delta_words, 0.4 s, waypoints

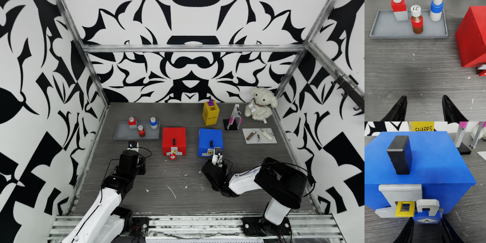R 179 848 437, 8 42 90, 100 1 -9, 31. L -204 782 389, -1 68 73, 100 0 1, 46. Camera 892, 1 78 63, 100 -1 0

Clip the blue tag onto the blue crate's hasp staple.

R left 3 away 2 ccw 1 tipleft 1 close 5 L right 0 open 1
